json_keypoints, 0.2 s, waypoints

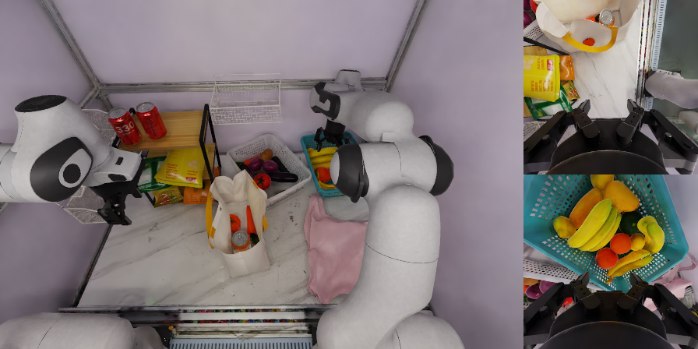R 666 -359 160, -26 8 -96, -62 -77 11, 83. L 304 277 339, 0 0 -100, -100 1 0, 76. Camera -33 -81 881, 63 1 -77, -1 -100 -2
{"right": {"points": [697.2, -369.1, 275.3, 697.6, -319.6, 154.5, 633.6, -399.1, 165.4]}, "left": {"points": [304.1, 277.3, 459.5, 255.8, 277.4, 339.5, 352.3, 276.3, 339.5]}}

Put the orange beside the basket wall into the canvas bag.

{"right": {"points": [710.6, -375.3, 258.6, 710.8, -321.8, 139.6, 644.9, -399.9, 148.6]}, "left": {"points": [304.0, 277.5, 459.5, 255.8, 277.6, 339.5, 352.3, 276.5, 339.5]}}
